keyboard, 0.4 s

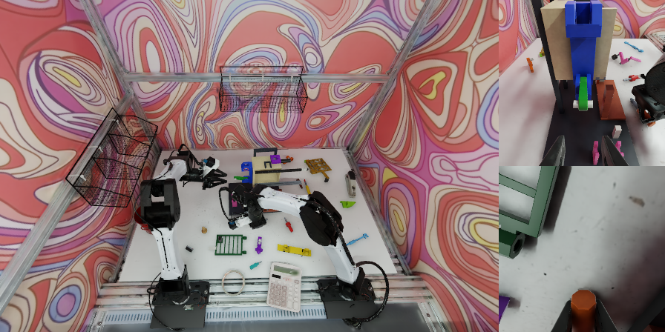R 27 875 387, -2 100 -1, -37 0 93, 17. L -107 727 534, 96 28 8, 8 1 -100, 31. Camera 890, 1 77 64, 100 -1 0

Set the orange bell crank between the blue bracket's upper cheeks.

R> d21 r32 s3 k1 q10 j1 x17
